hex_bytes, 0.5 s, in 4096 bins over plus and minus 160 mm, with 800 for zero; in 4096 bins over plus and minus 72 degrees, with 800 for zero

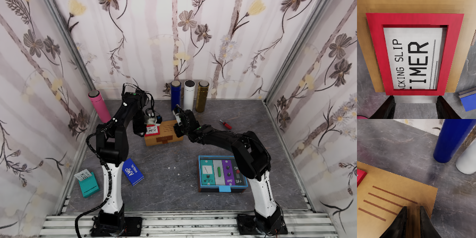R 7 794 587, -40 64 65, 86 0 52, 19. L -189 795 551, 0 100 0, 20 0 -98, 55. Camera 882, 1 78 62, 100 -1 0

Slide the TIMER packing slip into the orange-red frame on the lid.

7F780B800800800800CE88067FB7FC7FF7FF8067AC
